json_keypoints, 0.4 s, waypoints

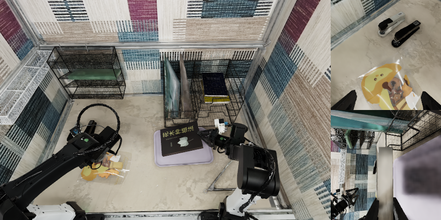R 358 -234 125, 53 81 -25, -2 -28 -96, 18. L 250 268 195, 47 51 -72, 73 -69 -1, 85. Camera -123 -68 909, 63 0 -77, -2 -100 -2
{"right": {"points": [294.5, -331.3, 154.5, 357.9, -228.2, 142.9, 357.3, -239.1, 106.3]}, "left": {"points": [193.2, 206.8, 280.9, 287.5, 232.3, 193.9, 211.5, 304.1, 195.3]}}

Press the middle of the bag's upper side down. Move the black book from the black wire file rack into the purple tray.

{"right": {"points": [293.6, -331.5, 119.8, 357.5, -231.7, 98.4, 357.0, -237.5, 79.3]}, "left": {"points": [193.0, 206.7, 280.8, 287.5, 232.3, 193.8, 211.4, 304.3, 195.4]}}
